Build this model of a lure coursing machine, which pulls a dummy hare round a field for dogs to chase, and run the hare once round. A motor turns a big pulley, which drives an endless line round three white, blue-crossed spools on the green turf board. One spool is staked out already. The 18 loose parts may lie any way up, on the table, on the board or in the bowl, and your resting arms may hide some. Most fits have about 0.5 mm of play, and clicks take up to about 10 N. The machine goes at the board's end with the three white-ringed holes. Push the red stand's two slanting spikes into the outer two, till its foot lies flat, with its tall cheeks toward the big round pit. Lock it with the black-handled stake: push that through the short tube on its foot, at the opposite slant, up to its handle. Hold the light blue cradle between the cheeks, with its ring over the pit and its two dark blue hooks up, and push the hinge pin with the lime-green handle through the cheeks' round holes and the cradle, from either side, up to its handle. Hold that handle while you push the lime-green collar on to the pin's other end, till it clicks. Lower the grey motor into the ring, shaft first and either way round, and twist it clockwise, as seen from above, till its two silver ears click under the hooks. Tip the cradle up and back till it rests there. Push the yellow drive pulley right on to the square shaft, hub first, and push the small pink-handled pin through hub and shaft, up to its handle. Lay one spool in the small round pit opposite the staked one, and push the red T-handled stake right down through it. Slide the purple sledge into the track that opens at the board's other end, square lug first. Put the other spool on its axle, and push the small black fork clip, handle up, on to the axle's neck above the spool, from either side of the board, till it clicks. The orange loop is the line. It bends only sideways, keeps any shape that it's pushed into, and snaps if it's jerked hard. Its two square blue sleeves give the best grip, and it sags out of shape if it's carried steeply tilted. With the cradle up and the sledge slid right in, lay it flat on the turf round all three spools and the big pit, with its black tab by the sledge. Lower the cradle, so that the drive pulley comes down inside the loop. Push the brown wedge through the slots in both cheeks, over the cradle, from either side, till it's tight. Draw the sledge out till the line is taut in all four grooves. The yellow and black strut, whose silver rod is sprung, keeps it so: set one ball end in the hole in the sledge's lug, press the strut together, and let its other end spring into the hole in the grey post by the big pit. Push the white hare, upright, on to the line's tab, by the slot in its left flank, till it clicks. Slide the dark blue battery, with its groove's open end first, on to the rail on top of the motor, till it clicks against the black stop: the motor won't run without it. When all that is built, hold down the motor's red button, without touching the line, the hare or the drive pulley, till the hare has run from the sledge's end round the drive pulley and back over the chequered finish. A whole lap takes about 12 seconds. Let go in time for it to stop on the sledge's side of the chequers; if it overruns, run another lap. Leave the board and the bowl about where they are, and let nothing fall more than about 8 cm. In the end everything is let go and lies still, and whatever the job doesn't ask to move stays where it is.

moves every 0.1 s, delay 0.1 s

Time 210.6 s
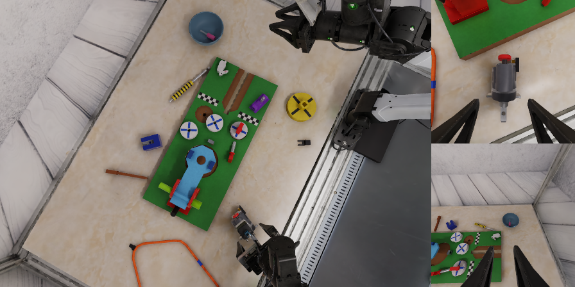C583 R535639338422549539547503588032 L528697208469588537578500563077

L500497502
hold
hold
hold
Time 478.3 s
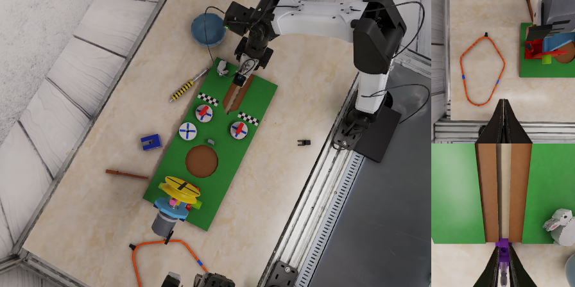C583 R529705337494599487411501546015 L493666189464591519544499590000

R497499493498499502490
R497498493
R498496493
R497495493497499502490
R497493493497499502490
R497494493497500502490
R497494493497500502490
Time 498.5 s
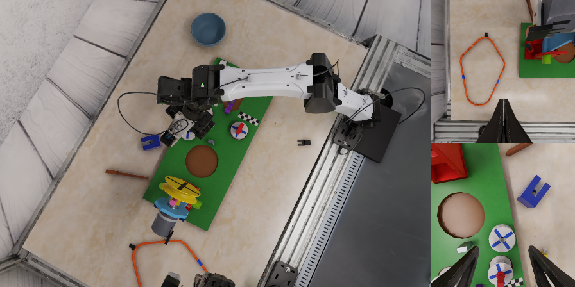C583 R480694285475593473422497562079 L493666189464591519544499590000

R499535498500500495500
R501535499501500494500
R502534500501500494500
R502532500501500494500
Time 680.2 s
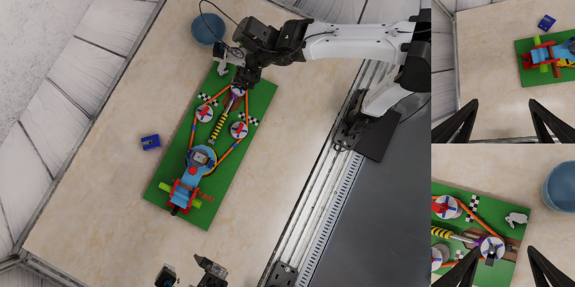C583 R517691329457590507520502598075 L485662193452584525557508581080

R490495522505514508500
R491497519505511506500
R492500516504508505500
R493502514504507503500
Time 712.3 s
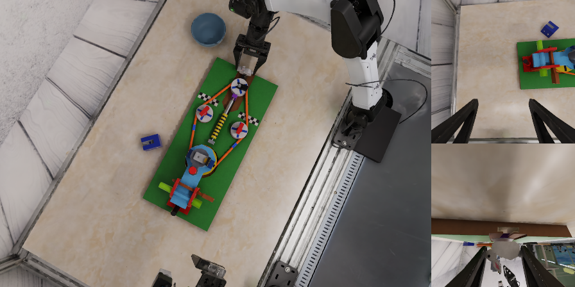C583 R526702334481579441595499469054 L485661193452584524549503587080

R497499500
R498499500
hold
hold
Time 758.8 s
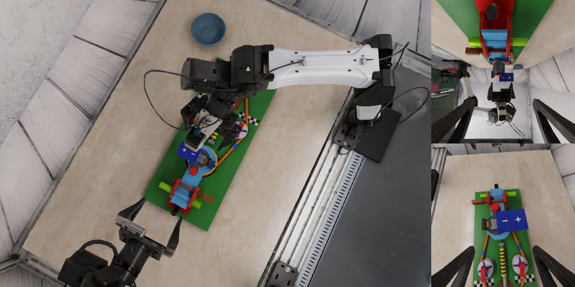C583 R494665273467576445415501552092 L471660230537556574410501544092

R498498489494493502500
R499501490494494501500
R498501490494494501500
R499498491494495501500
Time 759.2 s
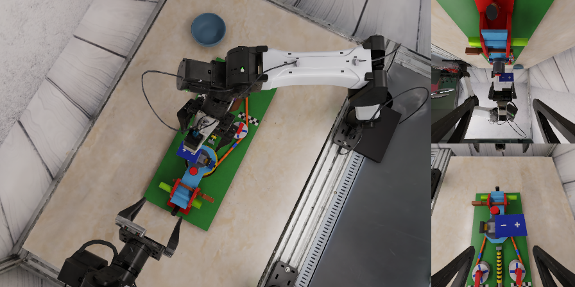C583 R492666271467575442412499548092 L471660230537556574410501544092

R501497492494496501500
R504495493494497500500
R504495493495497500500
R505496494495497499500
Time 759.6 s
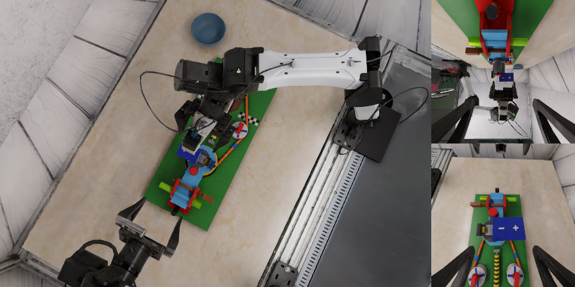C583 R491666271467573441411498546092 L471660230537556574410501544092

R506496494495498499500
R505497495496498498500
R505498496497499498500
R504499498
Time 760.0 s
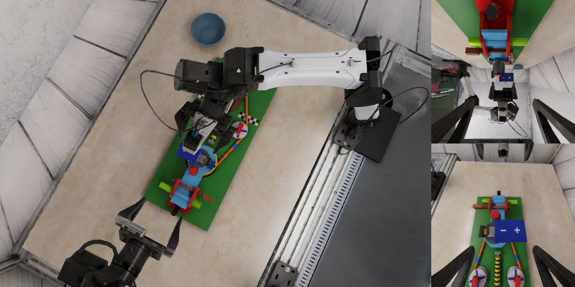C583 R491666270468571438411499545092 L471660230537556574410501544092

R503500499
hold
hold
hold
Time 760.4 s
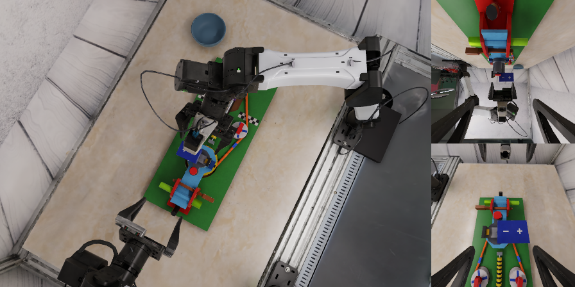C583 R492665269469571436410501544092 L471660230537556574410501544092

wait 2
R498501501
R497502501501500500500
R496503499
R495505497
R494507495
R493509494
R493510494
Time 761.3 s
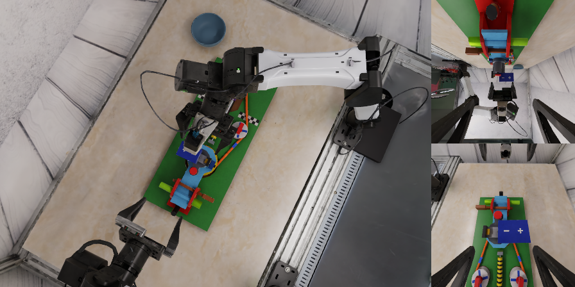C583 R492666269469571436410501544092 L471660230537556574410501544092

R495512492
R496513492
R497513492
R495513492
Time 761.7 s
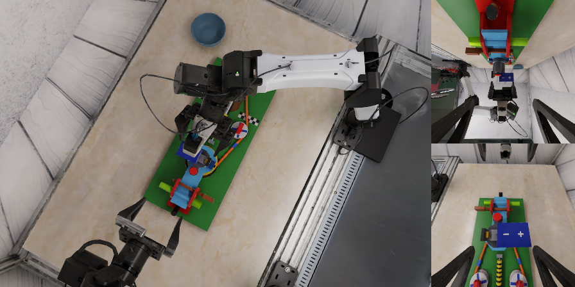C583 R491667268469570436410501544092 L471660230537556574410501544092

R494515490
R493517490
R493518490
R494518492
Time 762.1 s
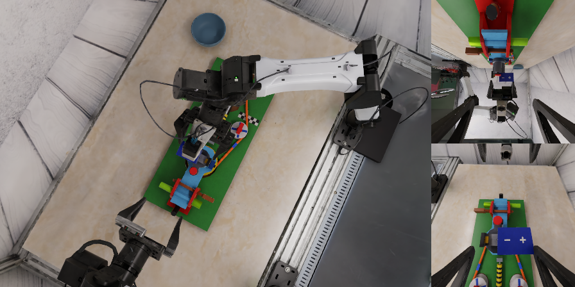C583 R490668265469570436410500544092 L471660230537556574410501544092

R494519493
R495519493
R495519492
R496517494
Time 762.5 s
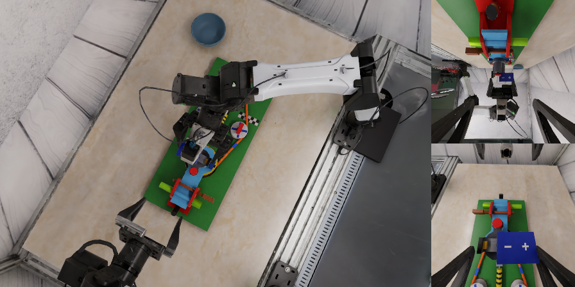C583 R490670264469570435410500544092 L471660230537556574410501544092

R497514495
R497513497
R498512497
R498512497
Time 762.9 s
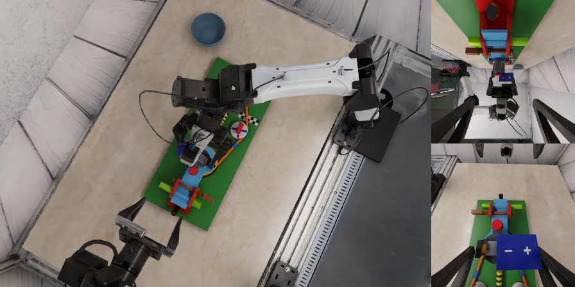C583 R489671263469570436410500544092 L471660230537556574410501544092

R498512497
R498510498
R498507499
R499503500
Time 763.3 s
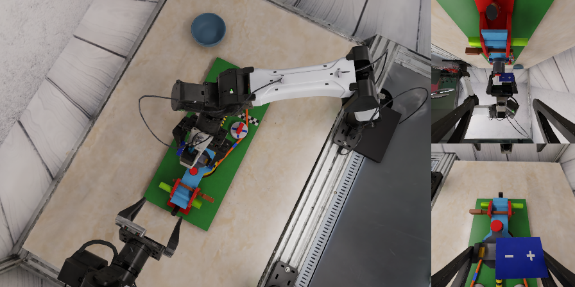C583 R489674262469571437410501544092 L471660230537556574410501544092

hold
hold
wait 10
R501498500500499501494
R502498499500499501494
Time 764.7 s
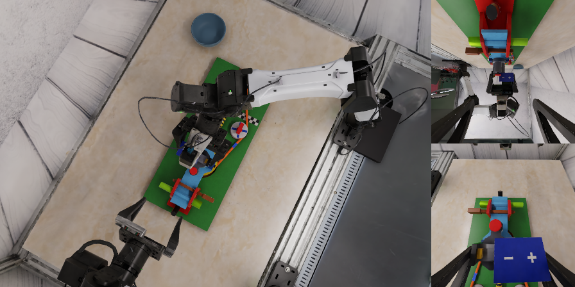C583 R489674262469572437411501545091 L471660230537556574410501544092

R503499499500499501489
R504499498499499500491
R505498498500499500488
R503497499500500501492
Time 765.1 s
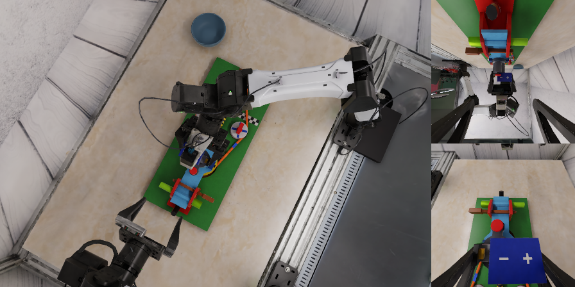C583 R489675262470571436410502544079 L471660230537556574410501544092

R503497499501500501488
R502496500501501502491
R502496500501501502488
R501495501501501503492
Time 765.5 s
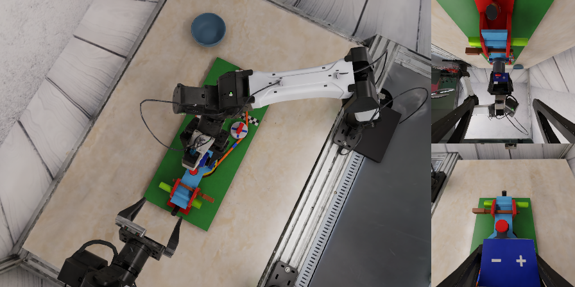C583 R491675261472571436410504543064 L471660230537556574410501544092

R501495501502501503488
R502495501502501502494
R502495501502501502494
R502495501502500502494
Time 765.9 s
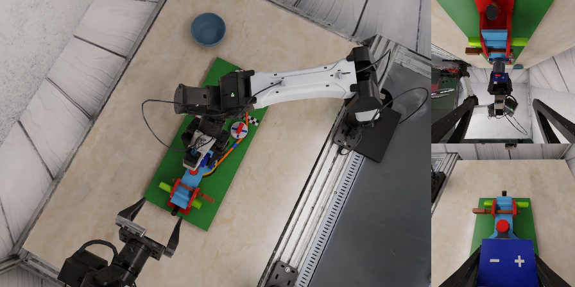C583 R491675261471571436410503544063 L471660230537556574410501544092

R502495501502500502504
R502495501
R501495501
R501496501
R501496501
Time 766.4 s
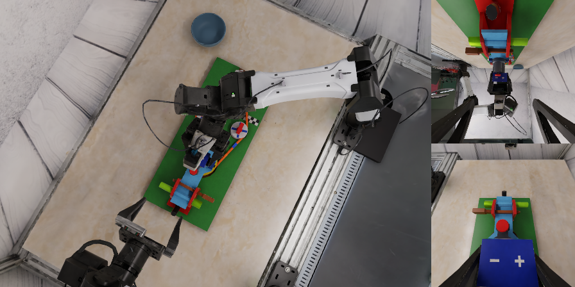C583 R491675261471571436410503544063 L471660230537556574410501544092

R501496501
R501496501
R501497501
R501497501
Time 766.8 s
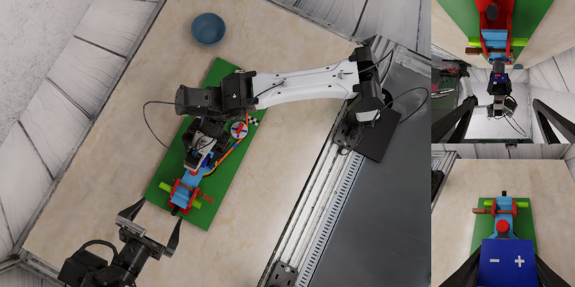C583 R491675261470572437410501544063 L471660230537556574410501544092

R500497501
R500497501
R500497501
R500497501
R500497501
R500497501
R501497501
R501497500
R501497500
R500497500499500501516
R500497500499500501516
R500498498499500500511
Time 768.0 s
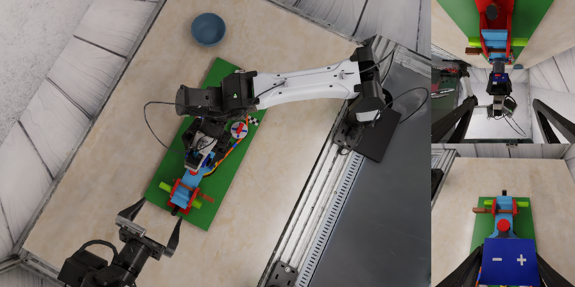C583 R492674261470572438410500544072 L471660230537556574410501544093

R498504498
R498509498
R497510499498501498500
R497509499
R498509498
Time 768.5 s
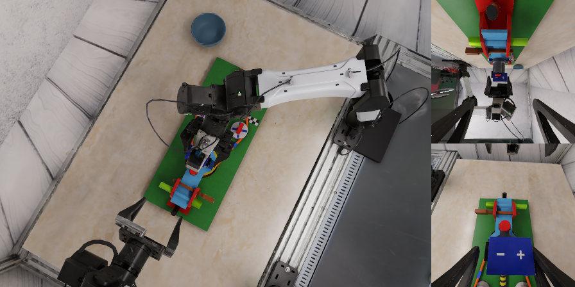C583 R492672261468571438410498543078 L471660230537556574410501544093

R499510498
R500510498499500497500
R500509499
R500505499
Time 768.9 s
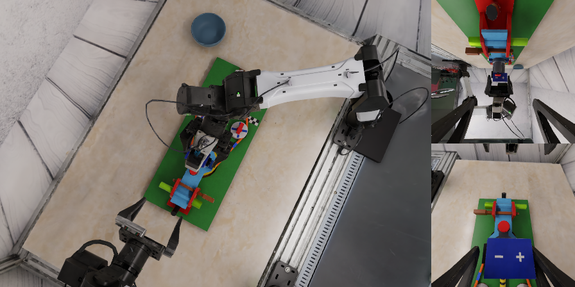C583 R491673261469571437410499544078 L471660230537556574410501544093

hold
R500498500
R500497500
R500498500
R500498500
R500498500
R500498500
R500497500
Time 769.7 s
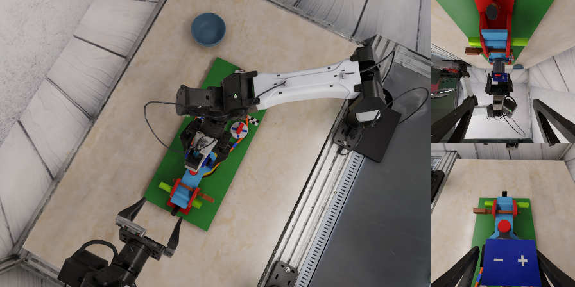C583 R492675260470572437410501544078 L471660230537556574410500544093

R499497500
R499497500
R499497500
hold
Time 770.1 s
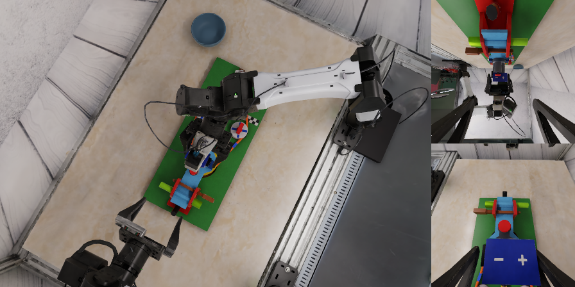C583 R492674260470572437410501544078 L471660230537556574410500544093

hold
R505491512501502500500 L506503507494503503500
R510484524502505499500 L511506513488506506500
R510483523502505499500 L510506513488506506500
R513475530503507501500 L510506514488505507500
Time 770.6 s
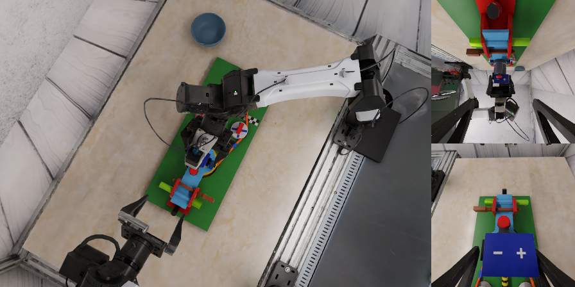C583 R492675263471572438411504546078 L473661232538561570412500548093

R516468532504508503500 L508508511488503506500
R519466536505510503500 L507508512487503507500
R523471540506513502500 L506506514488504510500
R525478542506515501500 L507505517489504511500
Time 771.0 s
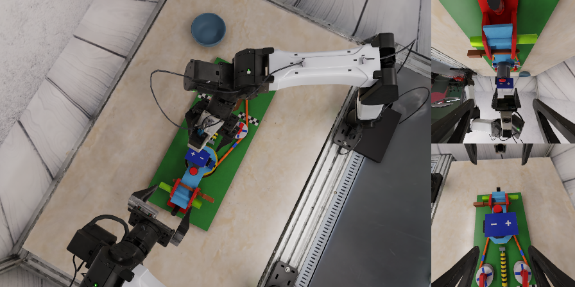C583 R495666273464572441415500553078 L477662237538569561415500553093

R527485541507516499500 L507508516489503511500
R527487541507517499500 L505508516489502512474
R528488541507518499500 L504506517490502513475
R529489539506518499500 L502504517492502514486
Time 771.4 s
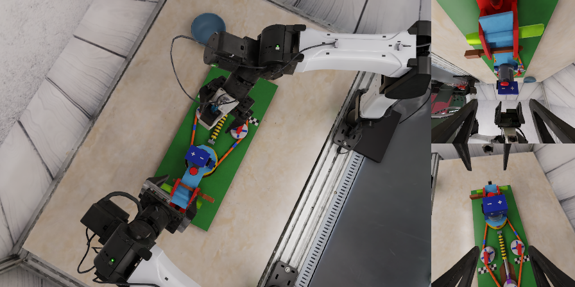C583 R502660285456575450424497565078 L482664243536578552419499558075

R530490539506519499500 L503505518493501514460
R532491538506520500500 L503507518493501514460
R530494535506519500500 L503506516494501514460
R531495535506519500500 L504507513495500512471
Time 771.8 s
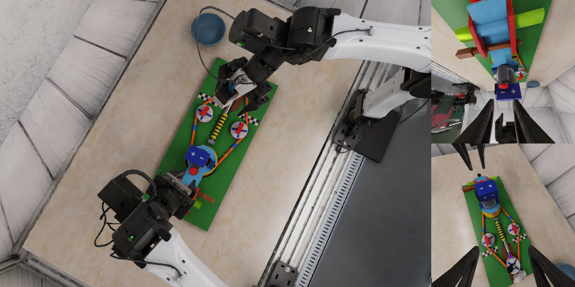C583 R511657296449577462436495577078 L486666249530584544422495562024

R531495535506520501500 L504509510496500510482
R529497533506519501500 L503509508497500509500
R531498532506520501500 L500506505498499507500
R532498533506521502500 L497502503499499506500
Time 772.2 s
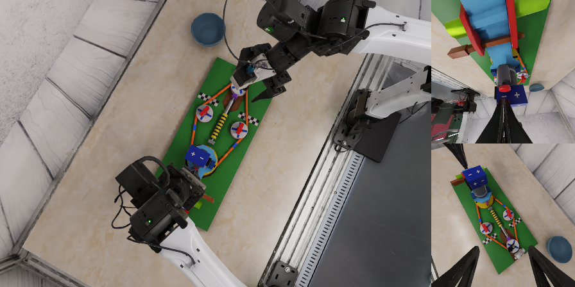C583 R521655305443578474450493586078 L489668253526588540423493564000

R530501530506519502500 L494499501500498505500
R532501530506520502500 L495498500500499505500
R530502528506519502500 L496498500500499504500
R529503526506518502500 L496498500500499504500
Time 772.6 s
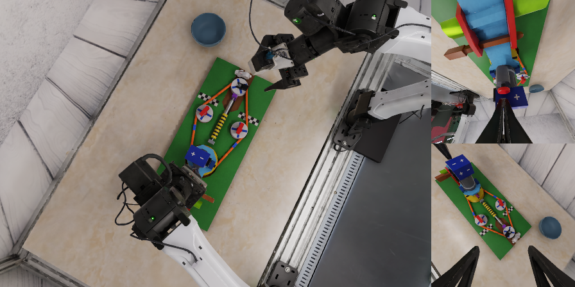C583 R531655313440579487466489593078 L489669253524589540423492564000

R526503523506517502500 L497498500500499503500
R521504520505514502500
R518505517505513502500
R515504516504511502500
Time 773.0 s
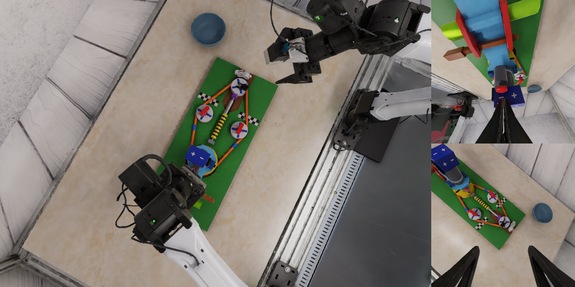C583 R539656318438578498479486597078 L488668253521589540423490563000

R512503513504509502500
R510502512504508502500
R509503510504507501500
R510504510504507501500
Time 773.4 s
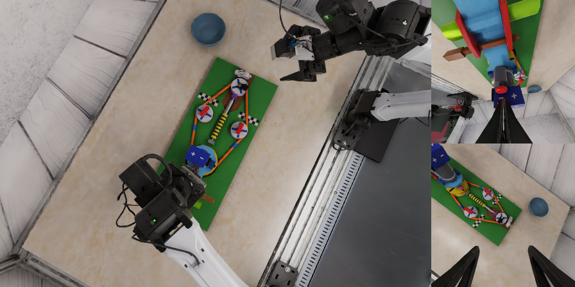C583 R543656320438578503485485598078 L488668253521589540423489563000

R510503511503508502500
R511504511503508502500
R507502509503506502500
R504502507504505501500
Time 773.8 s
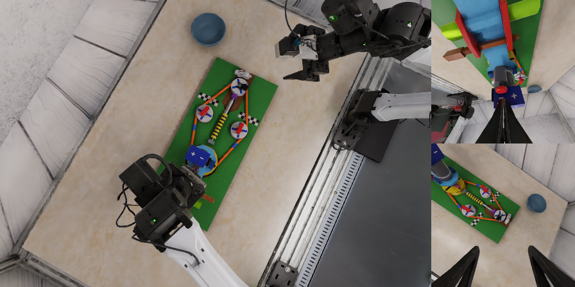C583 R545657321438578506490485598078 L488668253521589540423489563000

R502501507503504501500
R502501507503504501500
R502501506503503501500
R502501505503503501500
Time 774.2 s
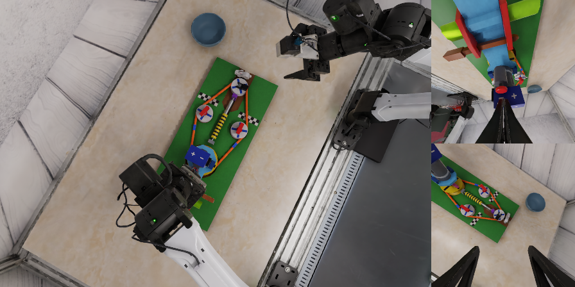C583 R546657322438578507491484598078 L488668253521589540423489563000

R502501505503503501500
R501500504502502501500
R500500502
hold
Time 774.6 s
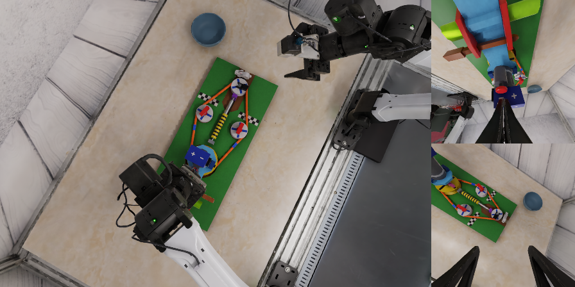C583 R546657323437577510493482598078 L488668253521589540423489563000

hold
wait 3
L501502501
L502504502
L502506503
